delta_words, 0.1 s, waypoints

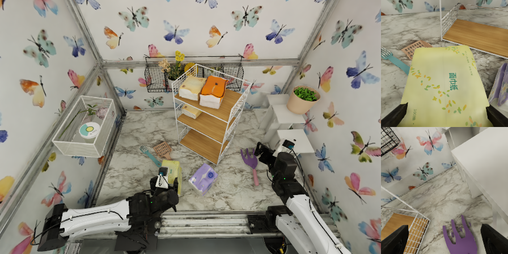R 373 682 418, 10 32 94, 88 41 -24, 89. L -115 751 297, 15 47 87, 99 0 -17, 75. Camera 878, -1 77 63, 100 1 0

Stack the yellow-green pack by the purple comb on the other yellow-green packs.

R right 0 L right 4 down 6 tipaway 0 open 15
